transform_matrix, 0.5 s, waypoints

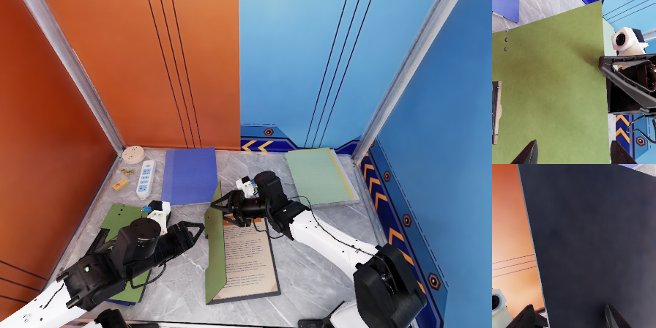R 294 26 215, 16 92 -37, -10 -36 -93, 55. L 214 88 241, 62 -57 -54, 5 -66 75, 56. Camera -56 -40 835, 65 -2 -76, -2 -100 1
right matrix: 0.983 -0.097 0.157 0.294 -0.182 -0.356 0.916 0.026 -0.033 -0.929 -0.368 0.215; gripper: 0.055
left matrix: 0.780 0.049 0.624 0.214 0.496 -0.657 -0.568 0.088 0.382 0.752 -0.537 0.241; gripper: 0.056

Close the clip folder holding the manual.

right matrix: 0.999 -0.031 0.040 0.287 -0.048 -0.349 0.936 -0.039 -0.015 -0.937 -0.350 0.161; gripper: 0.056
left matrix: 0.754 0.020 0.657 0.224 0.440 -0.758 -0.482 0.125 0.488 0.652 -0.580 0.230; gripper: 0.047
